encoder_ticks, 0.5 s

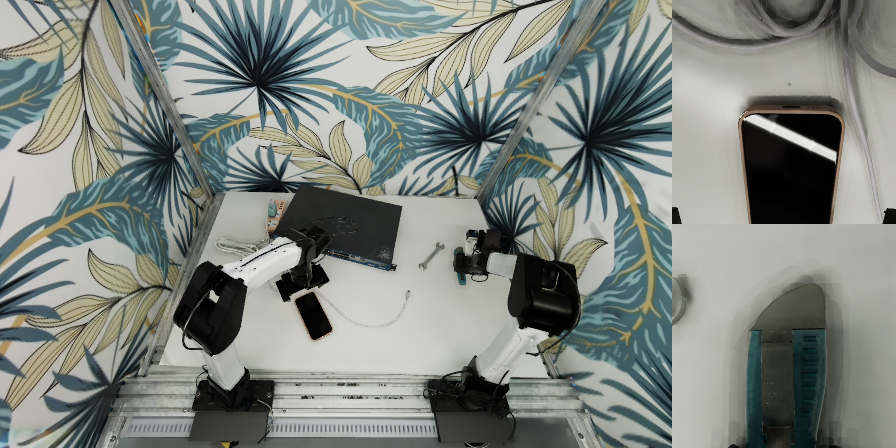R joints -16 107 55 -7 -5 -7, 404 -406 14, 50 -7 -87, -15 -99 -1, 40. L joints -32 100 72 -63 -1 -61, 261 140 86, -2 0 -100, 47 -88 -1, 92. Camera -110 59 875, 63 -2 -78, 0 -100 2
1863,3266,2673,1968,1995,1973,40,1683,3183,2870,1335,2038,1357,92

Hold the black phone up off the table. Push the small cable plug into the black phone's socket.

1862,3251,2689,1926,1997,1971,58,1646,3161,2830,1376,1996,1320,92
